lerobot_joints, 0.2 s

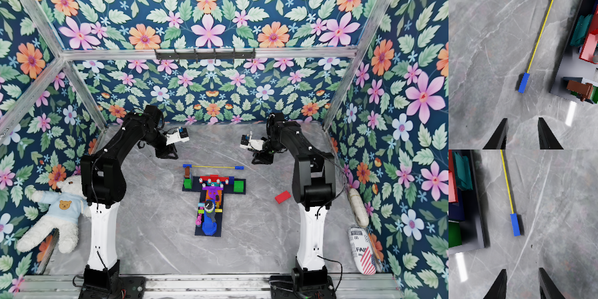R joints 5 126 105 -56 -28 -69, 465 -187 82, 14 48 -87, 97 -23 3, 34. L joints -10 134 124 -69 25 62, 479 150 103, 9 -44 -89, -96 -26 3, 33. Camera -119 -67 883, 62 1 -78, 0 -100 -1
{"right_j1.pos": 4.7, "right_j2.pos": 125.7, "right_j3.pos": 104.7, "right_j4.pos": -56.1, "right_j5.pos": -27.7, "right_j6.pos": -69.3, "right_grip.pos": 36, "left_j1.pos": -9.9, "left_j2.pos": 133.6, "left_j3.pos": 123.8, "left_j4.pos": -68.8, "left_j5.pos": 25.1, "left_j6.pos": 61.6, "left_grip.pos": 35}

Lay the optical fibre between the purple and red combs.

{"right_j1.pos": 6.1, "right_j2.pos": 131.8, "right_j3.pos": 110.5, "right_j4.pos": -61.3, "right_j5.pos": -29.3, "right_j6.pos": -76.8, "right_grip.pos": 35, "left_j1.pos": -8.3, "left_j2.pos": 138.9, "left_j3.pos": 128.7, "left_j4.pos": -73.2, "left_j5.pos": 29.2, "left_j6.pos": 75.1, "left_grip.pos": 35}
